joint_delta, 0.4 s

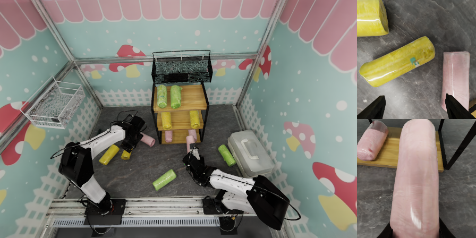R joints 48 63 20 -2 32 27, 248 -161 77, 79 9 -60, 13 -99 3, 41. L joints -27 99 74 -56 -17 -84, 326 204 98, 25 22 -94, 85 -52 11, 80. Camera -143 -94 893, 64 1 -77, 0 -100 -2

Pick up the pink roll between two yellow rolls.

R542565496610587527459 L561657690403589517501
